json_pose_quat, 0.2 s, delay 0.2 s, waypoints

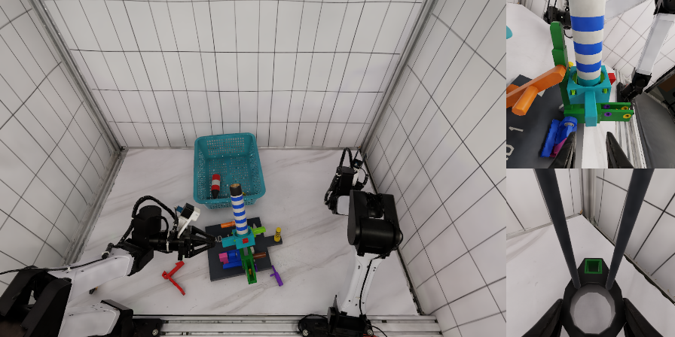R 504 -443 72, 74 -50 -46, -55 -83 3, 54. L 211 64 156, 7 -97 -22, -83 -18 53, 26. Camera -123 -60 886, 65 0 -76, 0 -100 0
{"right": {"position": [0.504, -0.443, 0.072], "rotation": [0.160, 0.819, -0.238, 0.496], "gripper": 0.054}, "left": {"position": [0.211, 0.064, 0.156], "rotation": [0.539, 0.699, -0.347, 0.317], "gripper": 0.026}}

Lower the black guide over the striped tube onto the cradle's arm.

{"right": {"position": [0.464, -0.403, 0.082], "rotation": [0.109, 0.914, -0.188, 0.343], "gripper": 0.042}, "left": {"rotation": [0.540, 0.698, -0.346, 0.319]}}
